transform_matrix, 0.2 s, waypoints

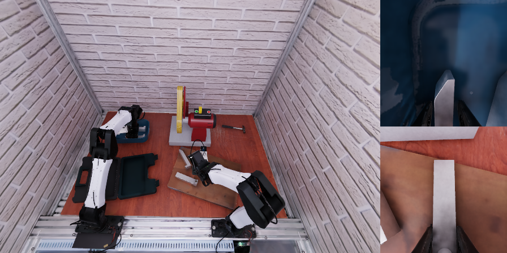R 289 -162 46, 57 -2 -82, -3 -100 0, 27. L 490 277 20, 3 20 -98, 99 10 5, 31. Camera -132 -80 887, 65 -1 -76, 2 -100 3
right matrix: 0.824 -0.035 0.565 0.289 -0.029 -0.999 -0.019 -0.162 0.566 -0.001 -0.825 0.046; gripper: 0.027
left matrix: -0.107 0.994 0.028 0.490 0.974 0.100 0.202 0.277 0.198 0.049 -0.979 0.020; gripper: 0.031

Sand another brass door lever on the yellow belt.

right matrix: 0.824 -0.036 0.565 0.289 -0.030 -0.999 -0.020 -0.163 0.566 0.000 -0.825 0.046; gripper: 0.000
left matrix: -0.110 0.993 0.043 0.490 0.975 0.100 0.201 0.276 0.195 0.064 -0.979 0.029; gripper: 0.032
